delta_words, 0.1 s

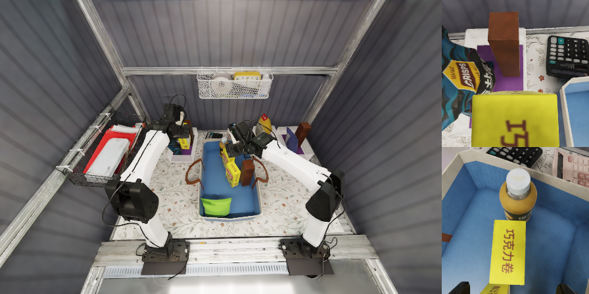R 61 577 460, -25 78 57, 92 1 39, 63. L -204 530 536, -3 73 68, 100 4 -1, 35. Camera 797, -1 77 63, 100 1 0

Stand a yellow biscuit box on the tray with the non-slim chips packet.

R left 5 down 8 away 2 cw 1 close 1 L left 4 up 4 away 9 tipaway 4 cw 1 tipright 2 close 7
